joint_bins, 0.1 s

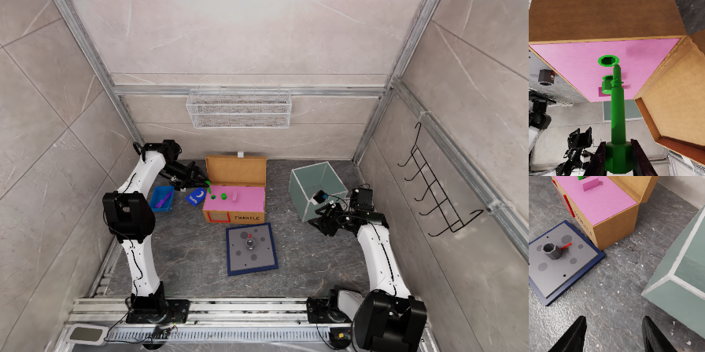R joints -11 64 50 -48 -43 -52, 268 -242 200, 46 61 -65, 79 -61 -1, 49. L joints 0 121 115 -79 46 -91, 422 180 204, 4 -73 -68, 100 0 6, 20. Camera -131 -48 905, 65 -1 -76, 0 -100 1

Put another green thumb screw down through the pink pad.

128 128 128 128 128 128 133 128 128 128 128 128 129 0
